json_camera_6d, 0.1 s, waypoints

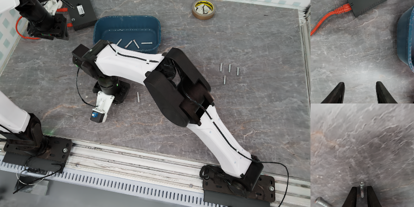R -132 -12 793, 3 42 91, -93 -32 18, 15. L -324 -223 779, 5 20 98, 99 8 -7, 49. Camera 728, -1 -42 -91
{"right": {"position": [-0.132, -0.012, 0.793], "rotation": [-0.368, 0.849, -0.380, -0.929, -0.323, 0.178], "gripper": 0.015}, "left": {"position": [-0.324, -0.223, 0.779], "rotation": [0.096, -0.977, 0.190, 0.994, 0.084, -0.070], "gripper": 0.049}}

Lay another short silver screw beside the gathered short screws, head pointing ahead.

{"right": {"position": [-0.132, -0.011, 0.793], "rotation": [-0.366, 0.849, -0.382, -0.930, -0.321, 0.177], "gripper": 0.000}, "left": {"position": [-0.324, -0.223, 0.779], "rotation": [0.096, -0.977, 0.192, 0.994, 0.084, -0.069], "gripper": 0.050}}
